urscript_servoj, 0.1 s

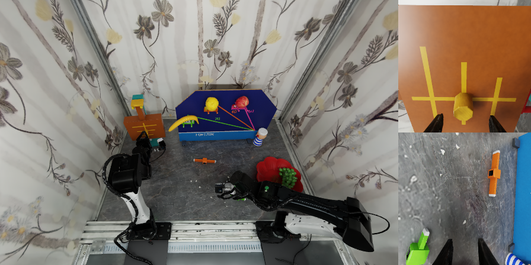R joints 60 64 39 -29 18 -42, 188 -81 124, 53 33 -78, 82 1 57, 28. L joints 11 109 34 74 1 90, 464 385 155, 99 15 -1, -1 0 -100, 52. Camera -119 86 912, 63 -2 -78, -1 -100 1
servoj([1.0399, 1.1089, 0.6785, -0.5090, 0.3102, -0.7403]) # right
rq_move(181) # right
servoj([0.1984, 1.9003, 0.5997, 1.2955, 0.0153, 1.5689]) # left
rq_move(116) # left

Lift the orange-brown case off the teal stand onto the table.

rq_move(183) # right
servoj([0.1880, 1.9275, 0.6507, 1.2821, 0.0137, 1.5733]) # left
rq_move(114) # left
